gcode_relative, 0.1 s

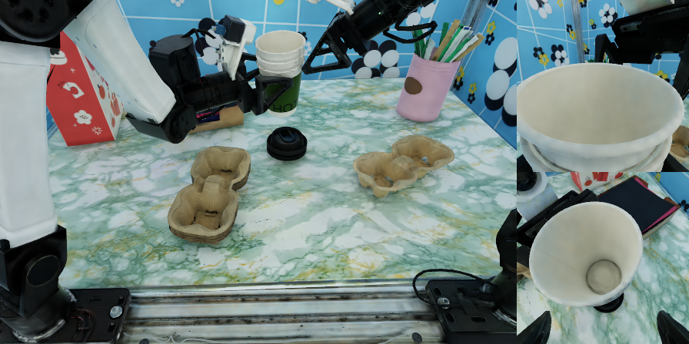R 363 -83 221, 25 70 -67, 94 -35 -2, 93. L 372 -13 189, 38 -92 9, -92 -38 -8, 82. Camera -183 27 427, 75 0 -66, -2 -100 -1

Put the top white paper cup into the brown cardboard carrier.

T1 G91 G1 X0.2 Y0.2 Z0.5 A0.0 B0.0 C0.0 S94.2
T2 G91 G1 X-0.5 Y0.3 Z0.1 A0.1 B0.2 C-0.1 S77.9
